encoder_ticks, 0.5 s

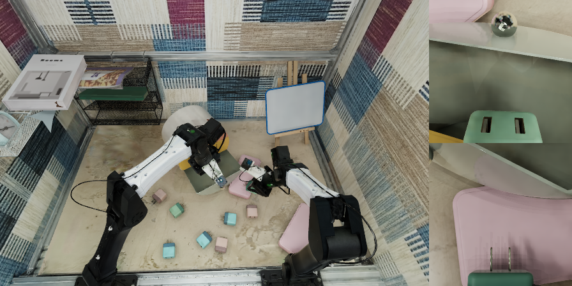R joints 3 88 53 -32 -28 -49, 327 -210 77, 29 48 -82, 85 -53 -1, 40. L joints -45 129 132 -76 -1 103, 363 -40 153, 20 -18 -96, -52 82 -26, 41. Camera -112 -45 889, 63 -2 -78, -3 -100 0
2079,3052,2647,1685,1729,1487,40,1542,3521,3552,1183,2031,3224,41

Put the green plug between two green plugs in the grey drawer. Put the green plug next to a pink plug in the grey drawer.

2079,3052,2647,1685,1729,1487,20,1543,3529,3559,1206,2037,3225,20
